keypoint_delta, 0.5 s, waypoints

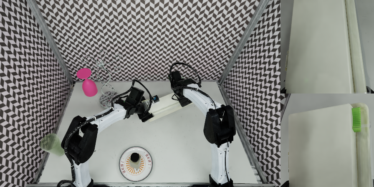R 252 755 596, 34 83 44, 39 30 -87, 89. L 40 757 501, 55 73 40, 39 20 -90, 86. Camera 888, -1 77 64, 100 1 0

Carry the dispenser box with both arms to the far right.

R547508561469499499482501532 L565501527480508538465506504
